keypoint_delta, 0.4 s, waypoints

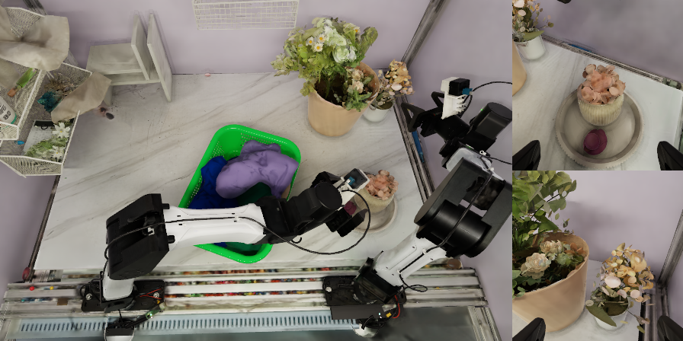R 431 637 544, -36 18 91, 93 1 37, 91. L 219 677 292, 77 43 48, 52 2 -85, 91. Camera 859, 0 88 47, 100 0 0

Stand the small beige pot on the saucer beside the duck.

R500500500496500498504499502 L497491498501495501501497501
